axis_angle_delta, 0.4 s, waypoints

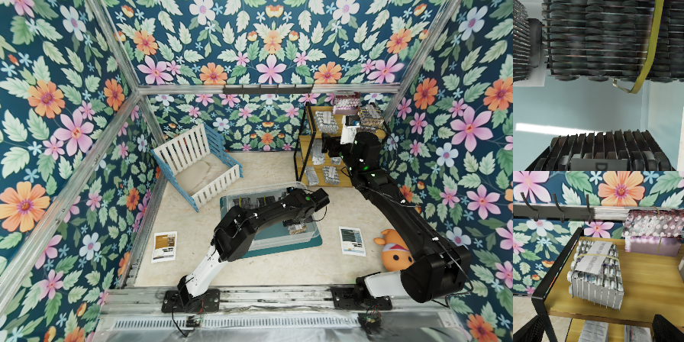R 459 -221 381, 98 9 -16, 9 -100 1, 88. L 283 -88 76, 32 0 -95, 16 -99 5, 69. Camera -120 73 885, 63 -1 -77, -1 -100 0

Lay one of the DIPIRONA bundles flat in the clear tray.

right position: 0.4 0.1 -0.4; rotation: 0.30 0.85 0.43 1.4; gripper: 8.9
left position: -0.5 0.5 -2.5; rotation: 0.93 0.36 -0.09 2.8; gripper: 5.1
